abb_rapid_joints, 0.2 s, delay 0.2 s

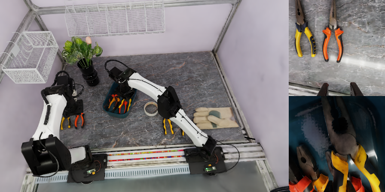R joints 49 151 145 -73 -1 85, 360 112 41, 12 17 -98, -58 -79 -20, 15. L joints 7 70 61 -71 -6 0, 218 348 142, 13 13 -98, 14 -98 -11, 25. Camera -178 8 898, 53 -2 -85, -6 -100 -1
T_ROB_R: MoveAbsJ [48.6,150.8,145.4,-73.0,-1.2,84.6], vmax, fine, tool0;
T_ROB_R: g_MoveTo 14.8;
T_ROB_L: MoveAbsJ [7.0,70.5,60.7,-70.7,-6.1,0.0], vmax, fine, tool0;
T_ROB_L: g_MoveTo 25.0;

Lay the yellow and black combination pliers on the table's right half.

T_ROB_R: MoveAbsJ [53.1,140.8,145.6,-78.5,24.2,85.0], vmax, fine, tool0;
T_ROB_R: g_MoveTo 0.0;
T_ROB_L: g_MoveTo 24.3;
